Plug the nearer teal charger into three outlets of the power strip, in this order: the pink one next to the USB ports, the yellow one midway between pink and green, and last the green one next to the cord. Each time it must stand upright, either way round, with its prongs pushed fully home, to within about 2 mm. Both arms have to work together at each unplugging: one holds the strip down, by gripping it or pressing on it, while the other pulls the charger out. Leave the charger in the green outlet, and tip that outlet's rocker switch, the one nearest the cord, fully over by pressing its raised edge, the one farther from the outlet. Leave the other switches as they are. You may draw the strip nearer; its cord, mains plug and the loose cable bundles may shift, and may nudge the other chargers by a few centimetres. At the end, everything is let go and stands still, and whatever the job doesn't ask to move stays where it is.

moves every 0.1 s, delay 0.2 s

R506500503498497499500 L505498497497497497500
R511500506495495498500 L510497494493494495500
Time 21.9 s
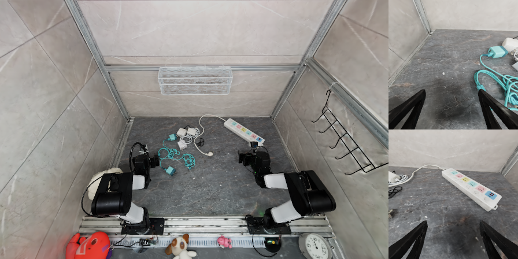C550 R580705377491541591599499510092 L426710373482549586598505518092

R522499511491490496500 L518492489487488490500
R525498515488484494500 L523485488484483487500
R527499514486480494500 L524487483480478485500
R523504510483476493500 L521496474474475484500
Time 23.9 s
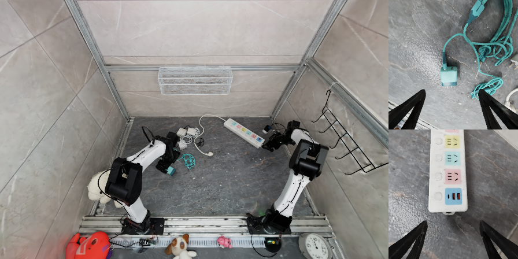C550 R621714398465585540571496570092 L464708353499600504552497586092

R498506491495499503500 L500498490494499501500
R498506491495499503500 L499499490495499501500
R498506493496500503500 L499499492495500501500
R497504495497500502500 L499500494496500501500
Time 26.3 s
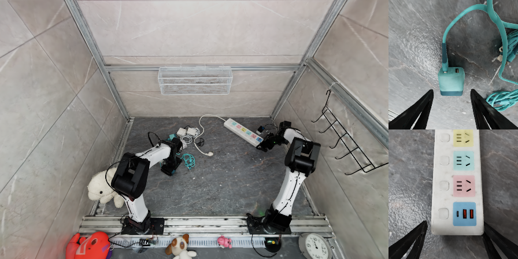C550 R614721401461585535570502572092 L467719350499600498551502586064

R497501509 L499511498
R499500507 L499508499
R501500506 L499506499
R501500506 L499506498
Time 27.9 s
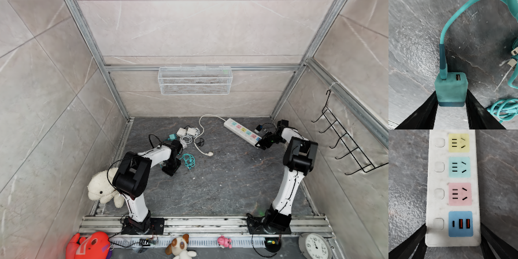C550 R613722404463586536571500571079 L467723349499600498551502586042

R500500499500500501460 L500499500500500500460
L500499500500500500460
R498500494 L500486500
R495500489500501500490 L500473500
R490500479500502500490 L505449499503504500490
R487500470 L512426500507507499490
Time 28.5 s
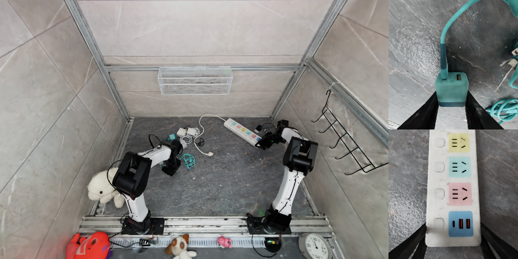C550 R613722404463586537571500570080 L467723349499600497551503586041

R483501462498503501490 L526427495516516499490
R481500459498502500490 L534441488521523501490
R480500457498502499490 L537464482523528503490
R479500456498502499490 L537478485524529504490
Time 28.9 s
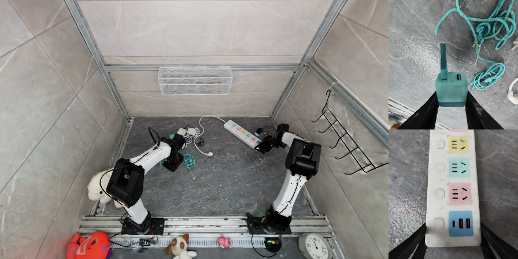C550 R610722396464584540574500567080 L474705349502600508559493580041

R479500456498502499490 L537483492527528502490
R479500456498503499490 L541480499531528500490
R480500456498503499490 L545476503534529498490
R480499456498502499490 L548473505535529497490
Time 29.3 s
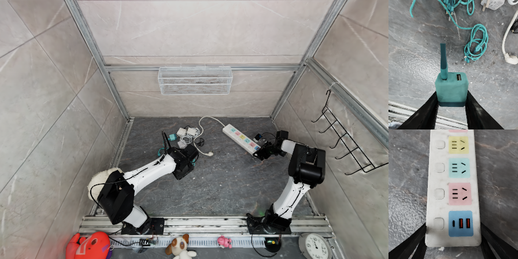C550 R604722384465584541577500564080 L487700340504597525582483554041

R480500456498502499490 L550472506535529496490
R480500456498502499490 L552471506535529495490
R479499456498503499490 L553472505535529495490
R479499456499503499490 L555471504536530494490
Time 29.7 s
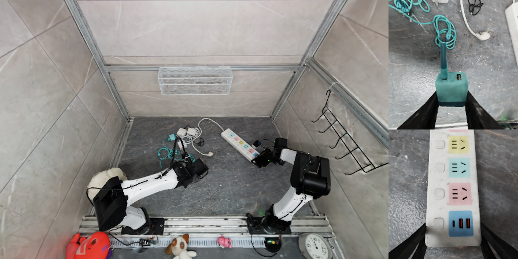C550 R599722371467584542579500561080 L501699335517588545595473518041

R480499457499503499490 L556471503536530493490
R481499457 L558471502536530492490
R481499459499503499490 L560473501535531491490
R481499458 L562476500535531491490
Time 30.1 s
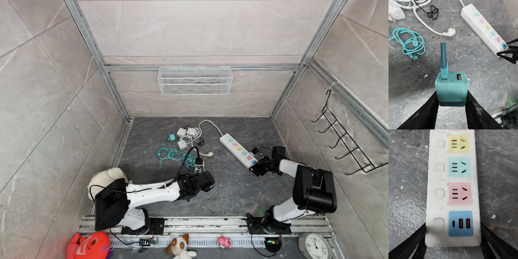C550 R592722358469585543582500558080 L515698331535574557594473478041

R481499458500503499490 L562478498535531491490
R482500458500503500490 L564476495535533490490
R484500462 L561472493532531489490
R485500467499502500490 L557469492529529488490
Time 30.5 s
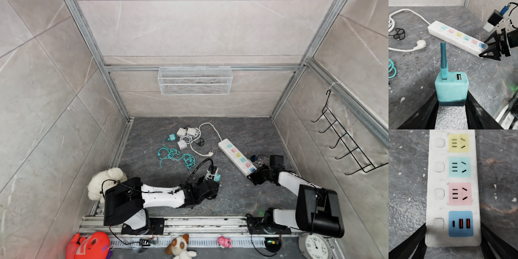C550 R587722345472585544584500554080 L530701328554559560581484443041

R488500475 L548466493525524487490
R491500480499501500490 L540467494521520488490
R495500487 L529468496515514488490
R497500492 L521469498511509489490
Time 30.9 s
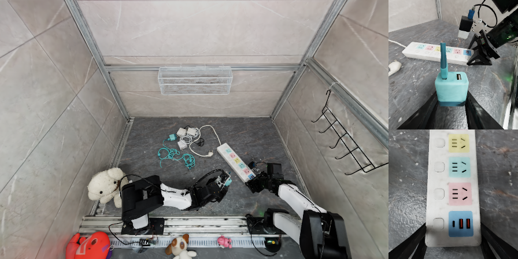C550 R582722336473585544585500552080 L542703326570547554562497422041

R498500495 L516470499508505489490
R498500495 L514473501506503490490
R498500495 L512475501505503491490
R498500495 L511476501505503491490
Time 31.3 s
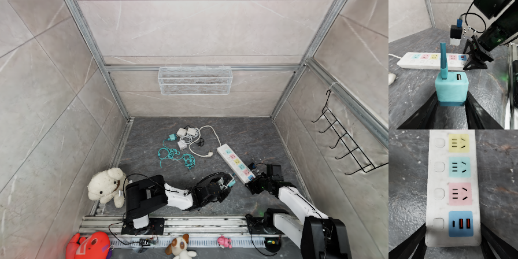C550 R582721335473585545586500551080 L546701325575541551556501417041

R498501496 L510478501504502492490
R498500497 L509481502503501493490
R498501498 L507486502502500495490
R499500499 L505490501501500496490
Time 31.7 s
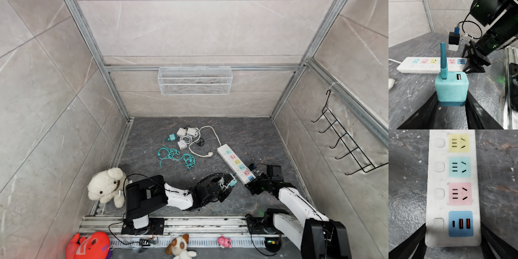C550 R582721334473586545586500551080 L547698325578537551554501416041

R499500499 L502495501
hold
L499502500
L499502500
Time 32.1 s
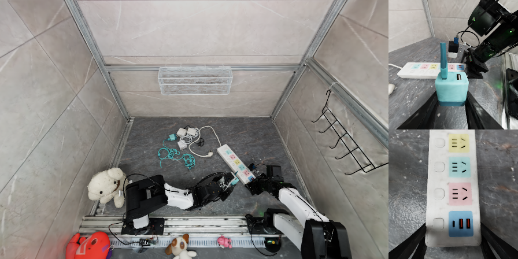C550 R582721334474586545586500551080 L549694325580533551554500416041

L499502500
L499502500
L499502500
hold
L499502500
L499502500
hold
R499500500501499500514
R499500500501499500513
R499500500500500500512
R502499503
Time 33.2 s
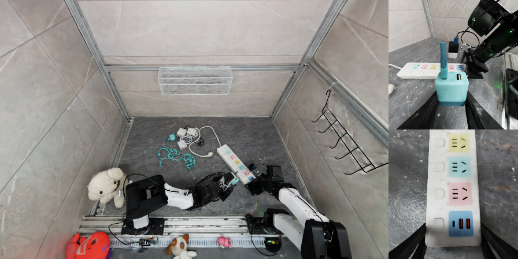C550 R581722333473586544585500552085 L549694325580533551554500416041

R503499505501503499500
R504499505501503499500
R505485504502503499500
R505472502502503499500
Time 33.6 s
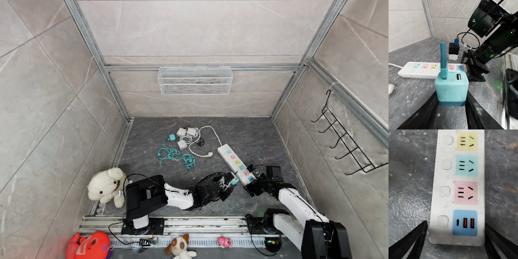C550 R580722332471586543584501554091 L549694325580533551554500416041

R506453502499507500500
R507442500496512500500
R508454498487523502500
R508472494480532503500
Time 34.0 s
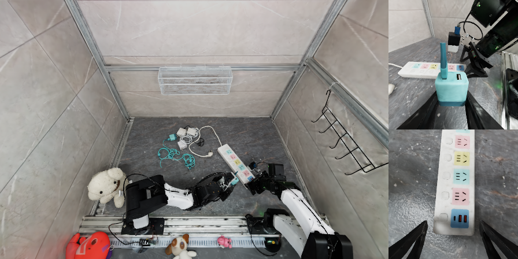C550 R581712334472584547585499553091 L549694325580533551554500416041

R508489492476538504500
R510495495475543504500
R512494499477545503500 L507503503501500498490
R512491502479546502500 L514505505503500496490
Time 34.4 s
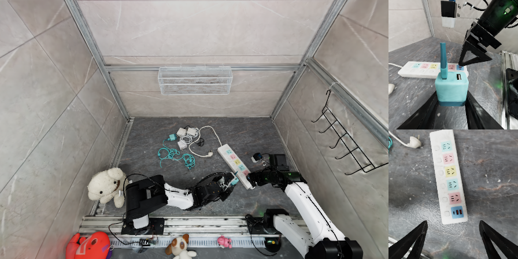C550 R581700335479589541595509530091 L549695325579533551554500416041

R510489504481546502500 L528507510506500491490
R509490503480546502500 L540501515509500485490
R508492501480546502500 L549491519511500480490
R507493500480546501500 L550485520512500478490
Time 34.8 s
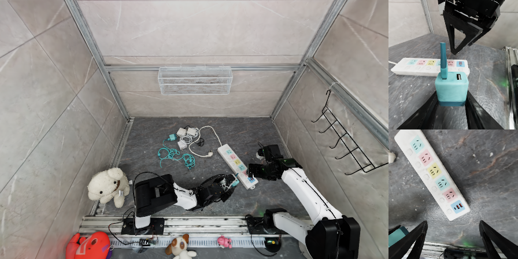C550 R581698337488596526598516488091 L552703326579534551554501416041

R503495497480545501500 L549479521512500478490
R501497495479544501500 L548478522512500480490
R500499493481541501500 L540480522510500484490
R498500493482537500500 L533482521509499487490
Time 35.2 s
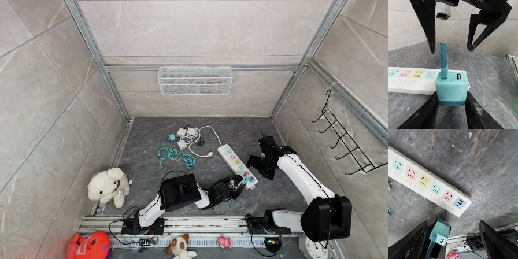C550 R581696339491599512583514447091 L568707331583519552554499416041

R498499492485530500500 L522485518507499491490
R498499493488524500500 L517488515506499493490
R500498494492516499500 L509491510504500495490
R501498494494510499500 L504492507504500497490
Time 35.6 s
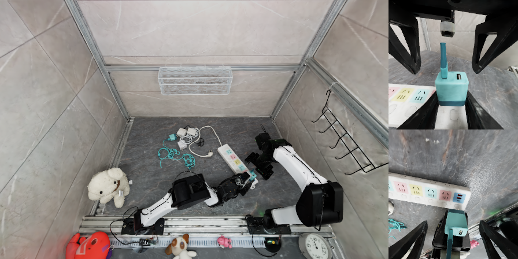C550 R580697339491600500561506421091 L579705336584507554554498416041

R502498496496506498500 L501492505503500497490
R503498497496504498500 L501492505503500497490
R503498497497503498500 L501492505503500497490
R503498497497502498500 L501492505503500497490
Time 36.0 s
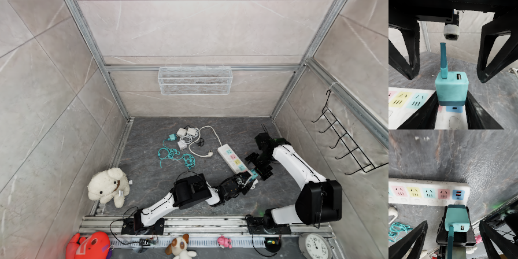C550 R579697338489599497553504416091 L581705337584506554554498416041

R503499497497501498500 L501493505503500498490
R503500498 L501495503
R503500499 L501497501
R503500499
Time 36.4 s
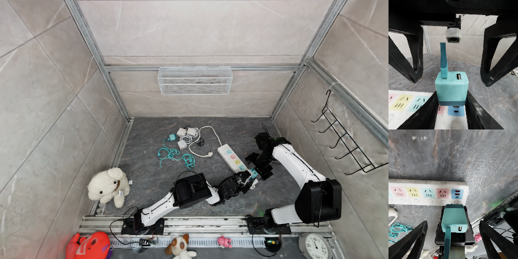C550 R579696338489599495552501415091 L581704338584503554554499416041

R502500500
hold
hold
hold
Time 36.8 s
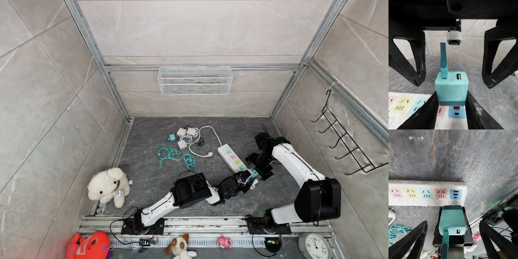C550 R579696337491599494552500414091 L581703338584502554554499416041

hold
R500501501501500501475
R500503502500500501475
R500504502500500502487
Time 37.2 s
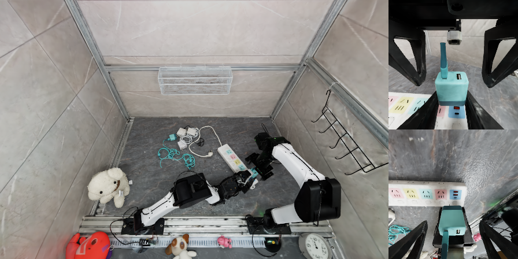C550 R579696337491599494552500414091 L581703338584502554554499416041

R499505502
R499505502
R499504502
R499504502
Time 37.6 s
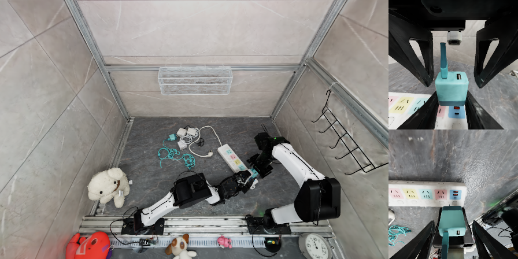C550 R579697337491599494552499414067 L581703338584502554554499416041

R499504501
R499504501
R499504501
R499504499
R499503499
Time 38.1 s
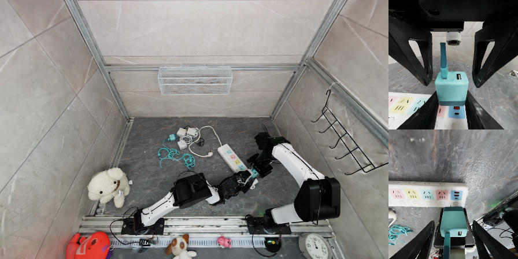C550 R579697338490599494552500414067 L581703338584502554554499416041

hold
hold
hold
R501500499500500500460
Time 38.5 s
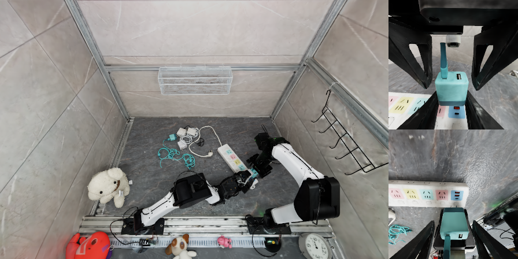C550 R579698338489599494552501415067 L581703338584502554554499416041

R501500498500500500460
R501500498500500500460
R500499499500500500460
R500499499500500500460
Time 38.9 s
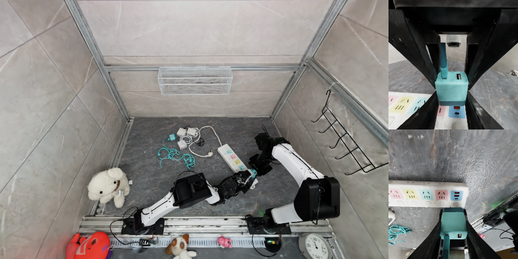C550 R579698338489599494552500415041 L581703338584502554554499416041

R500499499500500500460
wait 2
L499500500500500500520
L499499500500500500520
L500500500500500500518
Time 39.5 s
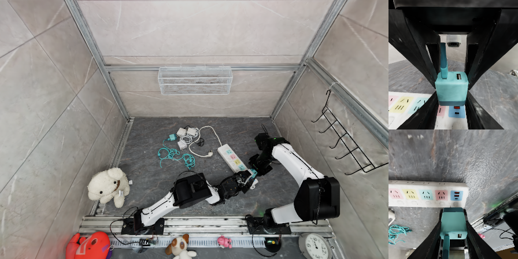C550 R579698338489599494552500415041 L581703338584503554554499416041

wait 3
L491500495499500502500
L482500490498500504500
L468500491495500509500
L459491496493500511500
